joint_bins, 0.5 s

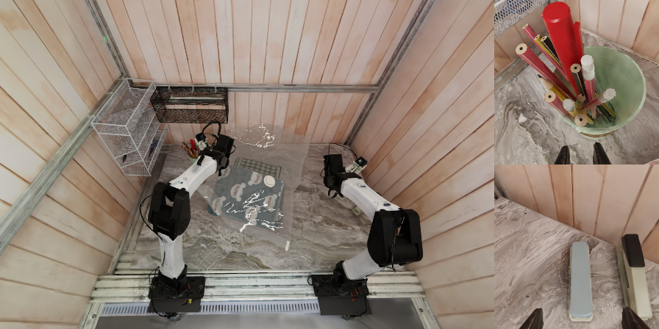R joints 4 90 62 -27 50 48, 375 -408 164, 41 -73 -54, -87 -49 0, 59. L joints -21 113 96 -39 -48 -44, 490 243 186, 62 55 -56, 63 -78 -7, 18. Camera -121 55 881, 63 -2 -78, -1 -100 1

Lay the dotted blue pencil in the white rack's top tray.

128 128 128 128 128 128 166 133 131 130 134 132 135 49
